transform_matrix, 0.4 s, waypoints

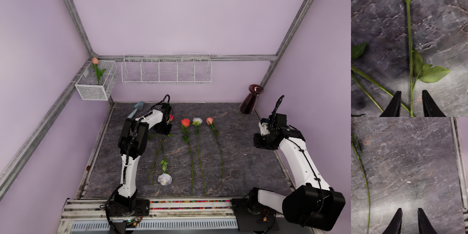R 260 -362 173, 40 -8 -91, -18 -98 1, 24. L 426 146 38, 17 -5 -98, -28 -96 0, 30. Camera -154 86 866, 66 -2 -75, -1 -100 1
right matrix: 0.898 -0.183 0.401 0.260 -0.164 -0.983 -0.083 -0.362 0.409 0.009 -0.912 0.173; gripper: 0.024
left matrix: 0.946 -0.278 0.167 0.426 -0.275 -0.961 -0.045 0.146 0.173 -0.003 -0.985 0.038; gripper: 0.030

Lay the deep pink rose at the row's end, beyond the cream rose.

right matrix: 0.898 -0.183 0.400 0.260 -0.163 -0.983 -0.082 -0.362 0.408 0.009 -0.913 0.173
left matrix: 0.949 -0.283 0.137 0.421 -0.280 -0.959 -0.039 0.147 0.143 -0.001 -0.990 0.010; gripper: 0.018
